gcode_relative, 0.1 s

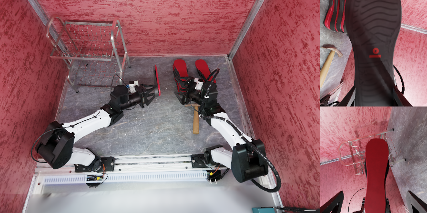R 334 -135 239, 67 71 -20, -27 -1 -96, 95. L 304 -17 244, 48 -87 -14, 28 -1 96, 49. Camera -148 -24 955, 46 -2 -89, -4 -100 1

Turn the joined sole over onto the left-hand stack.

T1 G91 G1 X0.8 Y12.1 Z0.6 A0.2 B0.3 C-0.1 S95.0
T2 G91 G1 X0.0 Y0.0 Z0.0 A0.0 B0.0 C0.0 S34.3
